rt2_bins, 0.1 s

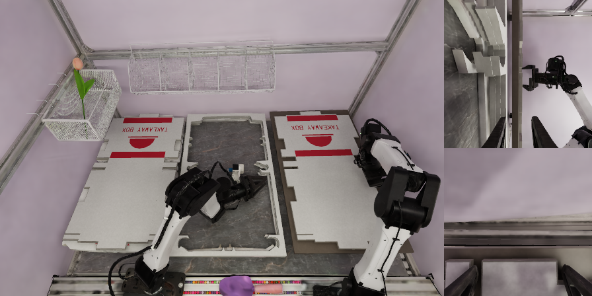R 423 -475 71, 4 -50 -87, -100 -9 0, 91. L 371 -48 56, 46 -89 -1, 1 -1 100, 30. Camera -93 46 876, 60 8 -79, 9 -100 -3

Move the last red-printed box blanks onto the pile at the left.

0 128 128 128 128 128 128 117 128 128 128 128 128 128 171
